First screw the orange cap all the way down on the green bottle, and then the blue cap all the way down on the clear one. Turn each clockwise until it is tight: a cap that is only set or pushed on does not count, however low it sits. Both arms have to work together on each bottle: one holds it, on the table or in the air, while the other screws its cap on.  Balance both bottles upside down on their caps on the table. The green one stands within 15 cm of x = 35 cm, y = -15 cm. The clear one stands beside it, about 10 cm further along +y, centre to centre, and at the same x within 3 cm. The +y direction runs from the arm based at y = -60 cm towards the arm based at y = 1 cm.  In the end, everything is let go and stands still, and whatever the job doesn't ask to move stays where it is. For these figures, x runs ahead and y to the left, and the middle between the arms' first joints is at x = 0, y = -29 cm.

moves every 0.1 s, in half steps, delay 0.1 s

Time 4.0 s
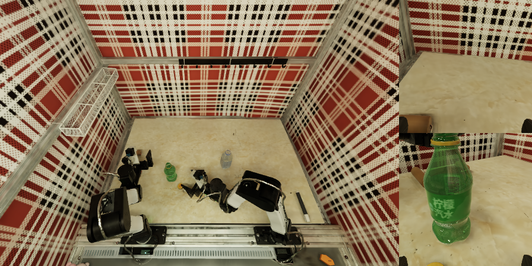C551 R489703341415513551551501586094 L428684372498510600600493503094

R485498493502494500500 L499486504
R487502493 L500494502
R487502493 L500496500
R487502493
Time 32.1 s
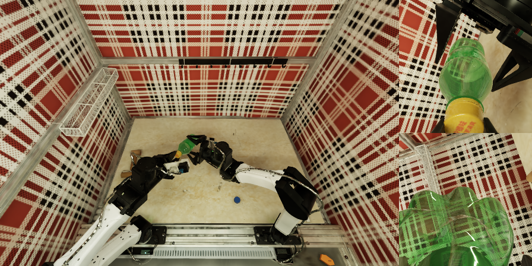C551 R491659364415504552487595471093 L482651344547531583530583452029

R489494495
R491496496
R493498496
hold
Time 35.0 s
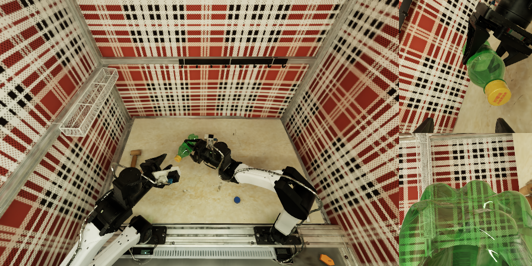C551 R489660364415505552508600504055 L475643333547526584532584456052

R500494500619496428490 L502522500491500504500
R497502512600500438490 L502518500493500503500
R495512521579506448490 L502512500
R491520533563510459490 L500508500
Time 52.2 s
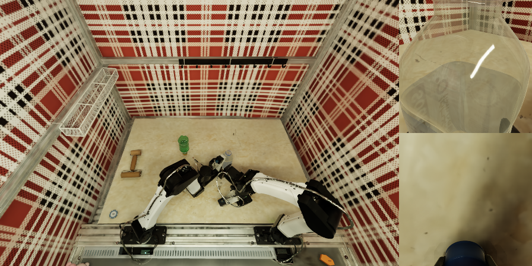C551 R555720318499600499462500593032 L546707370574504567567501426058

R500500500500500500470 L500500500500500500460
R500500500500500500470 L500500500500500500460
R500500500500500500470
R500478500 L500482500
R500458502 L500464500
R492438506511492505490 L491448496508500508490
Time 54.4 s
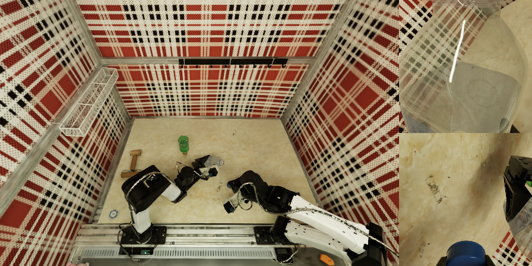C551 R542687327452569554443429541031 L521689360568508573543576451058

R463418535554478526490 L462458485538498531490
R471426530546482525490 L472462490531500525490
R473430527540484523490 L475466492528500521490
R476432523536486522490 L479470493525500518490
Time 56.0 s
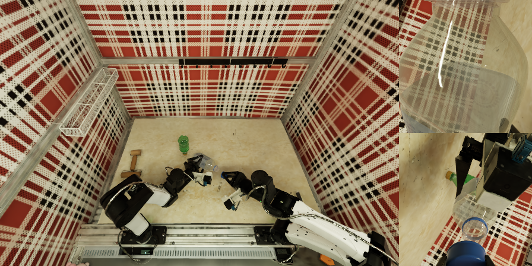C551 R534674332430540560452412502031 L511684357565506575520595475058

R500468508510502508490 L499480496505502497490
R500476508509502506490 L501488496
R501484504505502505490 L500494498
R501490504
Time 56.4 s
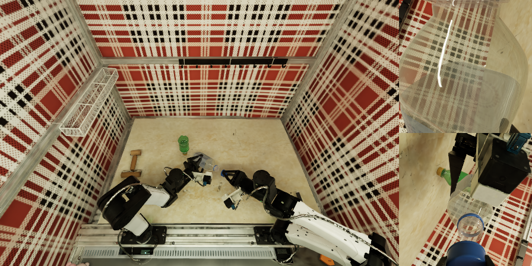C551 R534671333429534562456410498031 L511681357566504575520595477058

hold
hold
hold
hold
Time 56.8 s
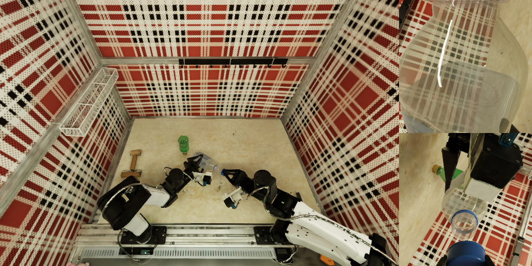C551 R534670333429533562457410497031 L511681356566504575520595477058

R495506505
R490508510
R487510513
R490506510
R490502510
R489500512
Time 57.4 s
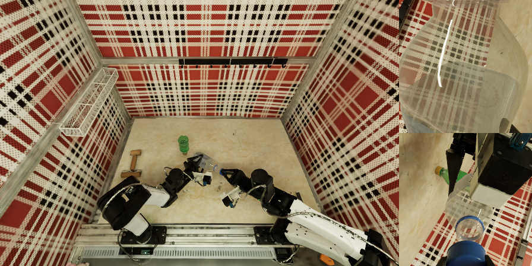C551 R533671335429534562456410498031 L511681356566504575520595477058

R487504513
R489504514
R490498508
R495496505
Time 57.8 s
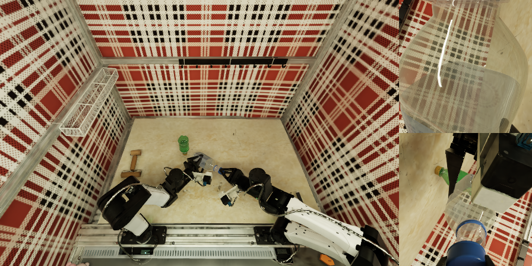C551 R531673336430534562455410499031 L511681356566504575520595477058

R495496503
R496496501
R496498501
R496500501
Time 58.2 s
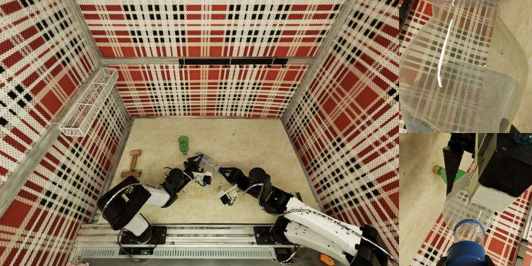C551 R531672337429533563456410498031 L511681356566504575520595477058

R496498501
R496498499
R498496500
R498496500
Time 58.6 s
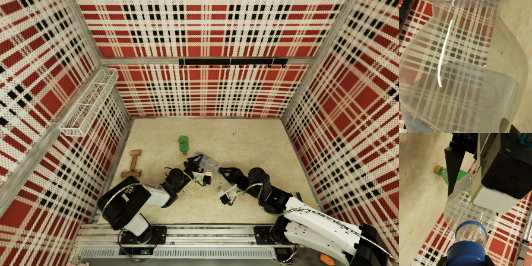C551 R531673337430534562456410498031 L511681356566504575520595477058

R498496500
R498496500
R498496500
R500496500
R500496500
R500496500
R500496500
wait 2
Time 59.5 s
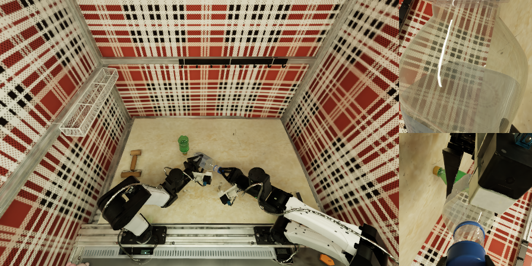C551 R531672337429533562456410498031 L511681356566504575520595477058

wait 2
R492498506
R487498511
R482500514
R482504514
R487504513
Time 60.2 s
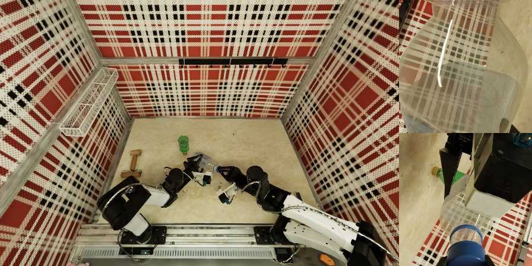C551 R529673338429534562456410499031 L511681357565504576521595477058

R487502513 L503500497
R486502515 L505498497
R488502516 L505498497
R491500512471516528490 L503498497
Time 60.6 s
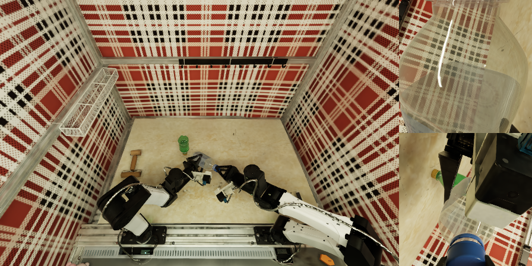C551 R526674340429534561456410499031 L510682357565504576521595477058

R496498507438530556490 L505498497
R497498505413542579490 L505498495
R499496506397548592490 L505498495
R499496506390552598490 L505498495
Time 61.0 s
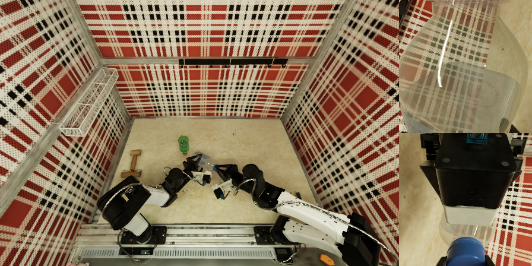C551 R526674340429534561480406529031 L510682358565504576521595477058

R499496506387554602490 L505498495
R499496506385554603490 L505498495
R499496506383554603490 L505498495
R499496504382556605490 L505498495
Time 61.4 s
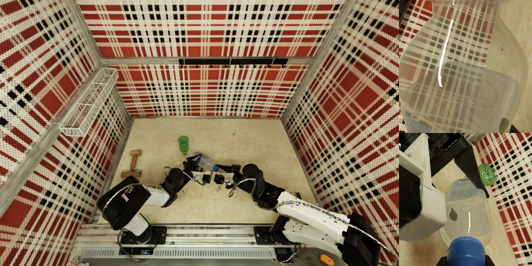C551 R526674340429534561536443574031 L510682357565505576522594476058

R500500500500500500490 L505496495505504503490
R500500500500500500490 L505496497505504503490
R500498502510498494490 L503494497505504503490
L505498497
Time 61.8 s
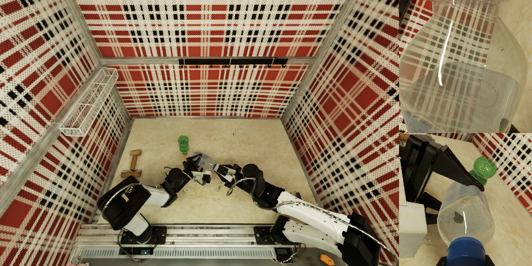C551 R526674340429534561546457578030 L510682357564504576522595476058

L505500497
R502500502490504508490 L505500497
R502502502482508514490 L505500497
R500502500475512521490 L505500497
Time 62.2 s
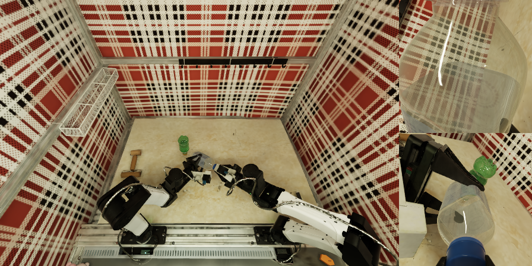C551 R526674340429534561547458578030 L510681357565504576522595477058

R500502500470514526490 L505500497
R500500500500500500490 L505500497
R500500500500500500490 L505496497
L502494498
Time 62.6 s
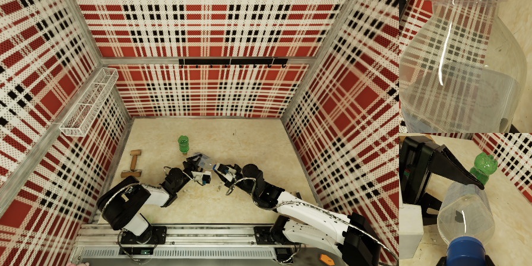C551 R526674340429535561549463579030 L510682357565505575521595476058

L502494498
L502496498
L502496498502500498537
L502496498502500498537
L502496500500500498531
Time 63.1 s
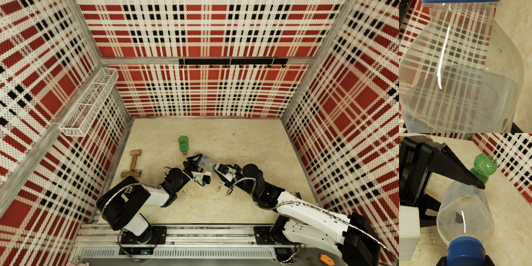C551 R526674340429535561549463579030 L512681356568504573518596478078

L482504518493486494500
L476508523491482494500
L477508521491482494500
L479508520491484496500
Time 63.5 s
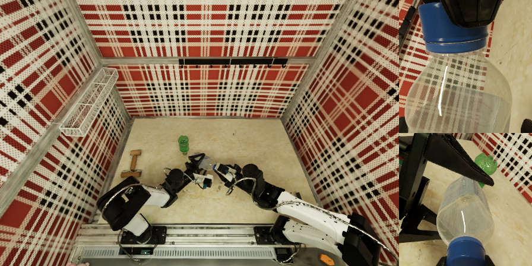C551 R526674340429535561549463579030 L514680354571502570517596479093

L469508501489488493500
L461508481489492493500
L449508454488496491500
L444506438486498489500
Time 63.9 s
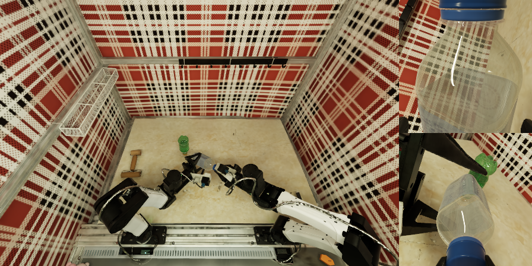C551 R526674340429535561549463579030 L508680352567502574523594477093

L455508447486500491500
L474514470459500462500
L492522490431500435500
L498530498409502414500
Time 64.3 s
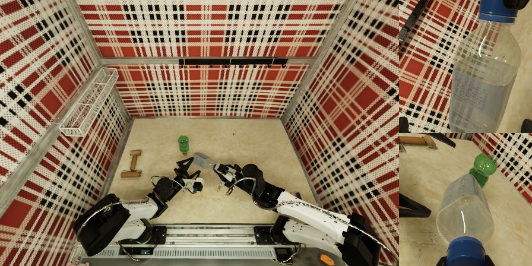C551 R526674340429535561549463579030 L502677346567499575540585466093

L498528498397502401500
L498524498393502394500
L501524496392502389500
L501520496392500388500
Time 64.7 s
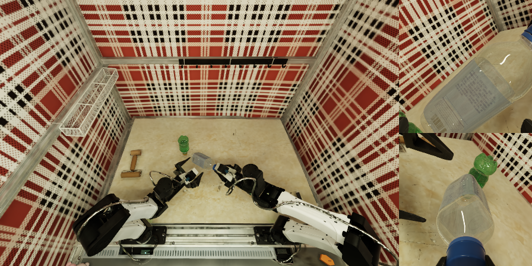C551 R526674340429535561549463579030 L502678346566500575568541440093

L501518496392500388500
L501518496393500386500
L501518496391500385500
L501518496391502385500
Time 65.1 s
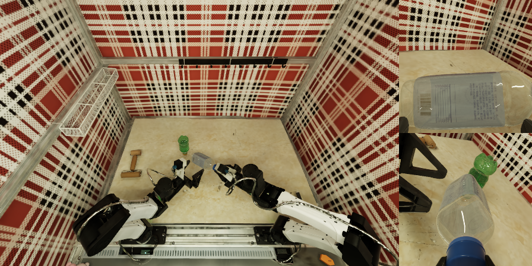C551 R526674340429535561549463579030 L502678347566501576571467438093

L501518496393502386500
L501518496392502388500
L501518494392502388500
L501518494392502388500
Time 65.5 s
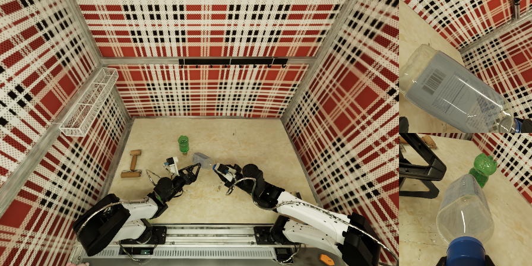C551 R526674340429535561549463579030 L502678347565501576534411472093

L501518494392502388500
L503520505422516419500
L502522517454532449500
L518520529479538473500
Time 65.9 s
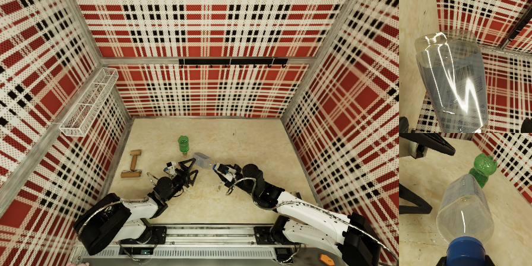C551 R526674340429535561549463579030 L501680348566502575486402515093

L542500522498542483500
L554468508512538484500
L552458506515528489500
L540472505512516494500
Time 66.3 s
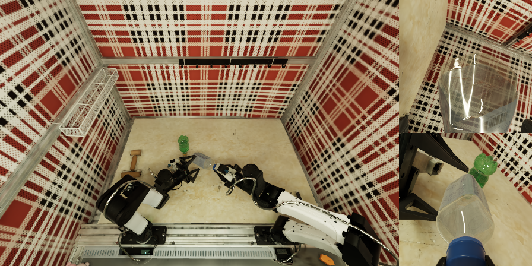C551 R526674340429535561549463579030 L504683354576501565479406526093

L537484508509510498500
L532494511506508501500
L531498509504506501500
L527496508504504501500
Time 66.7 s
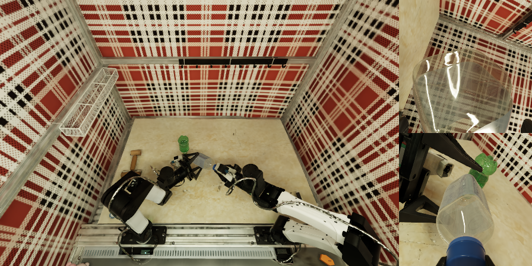C551 R526674340429535561549463579030 L508681356577498563478405524093

L527500508
L524502510
L522502511
L517502508
